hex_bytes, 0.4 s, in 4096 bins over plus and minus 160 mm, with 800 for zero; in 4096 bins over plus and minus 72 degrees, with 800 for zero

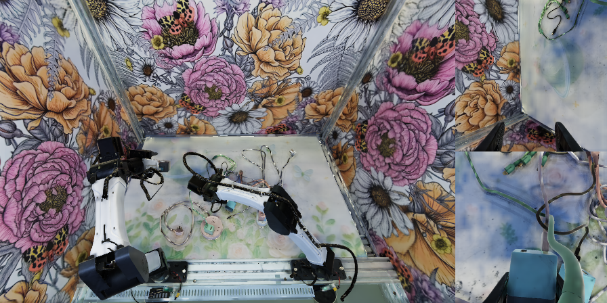R -34 826 428, 11 89 44, 99 -4 -15, 41. L -276 595 452, 32 64 70, -2 74 -67, 52. Camera 887, 1 76 64, 100 -1 0

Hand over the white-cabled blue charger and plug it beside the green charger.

88E96246993B72B63FFFF88180D7FD7EC8328236F3
